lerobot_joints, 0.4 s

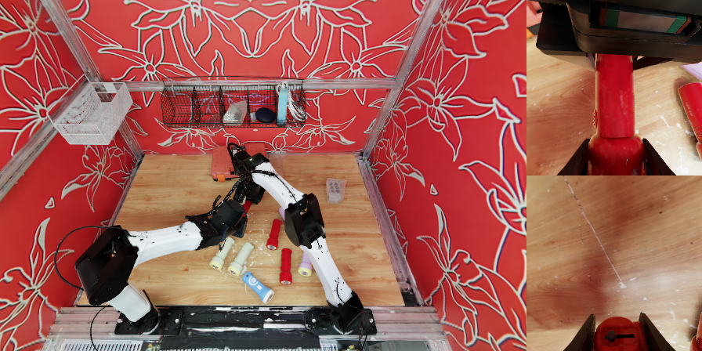R joints 36 142 136 -77 -4 55, 407 3 85, 7 16 -99, -32 -93 -17, 43. L joints -47 95 53 -9 -18 -19, 319 34 91, 64 -23 -73, -35 -94 -1, 45. Camera -127 -66 882, 64 1 -77, 0 -100 -1
{"right_j1.pos": 36.2, "right_j2.pos": 141.6, "right_j3.pos": 136.2, "right_j4.pos": -76.9, "right_j5.pos": -4.1, "right_j6.pos": 55.3, "right_grip.pos": 46, "left_j1.pos": -47.5, "left_j2.pos": 94.9, "left_j3.pos": 53.3, "left_j4.pos": -8.7, "left_j5.pos": -18.3, "left_j6.pos": -19.3, "left_grip.pos": 48}

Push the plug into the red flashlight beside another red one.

{"right_j1.pos": 36.3, "right_j2.pos": 141.4, "right_j3.pos": 135.9, "right_j4.pos": -76.6, "right_j5.pos": -3.9, "right_j6.pos": 55.1, "right_grip.pos": 68, "left_j1.pos": -47.1, "left_j2.pos": 94.8, "left_j3.pos": 53.4, "left_j4.pos": -8.7, "left_j5.pos": -18.2, "left_j6.pos": -19.0, "left_grip.pos": 30}
